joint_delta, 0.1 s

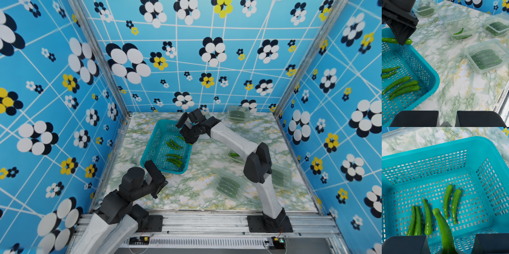R joints 42 128 121 -45 -16 -19, 385 85 140, 26 60 -76, 91 -41 -1, 14. L joints -30 23 38 -48 17 11, 132 181 174, 55 -66 -52, -77 -64 -1, 0. Camera -123 60 875, 64 1 -77, 0 -100 -1

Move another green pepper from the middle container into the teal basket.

R534557589544512551495
